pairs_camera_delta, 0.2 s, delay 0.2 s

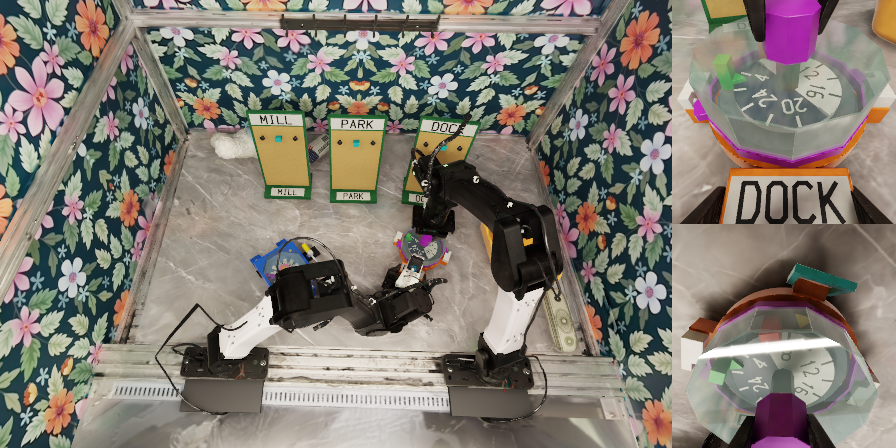R 235 35 1032, -2 56 83, 99 13 -7, 30. L 201 131 1051, 39 -52 76, 90 38 -20, 66. Camera 990, 0 -51 -86

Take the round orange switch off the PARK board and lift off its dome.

R: position x=+0 y=+0 z=+0 rotation rx=-0.2 ry=-8.5 rz=-15.4 grip=-30 | L: grip=-41
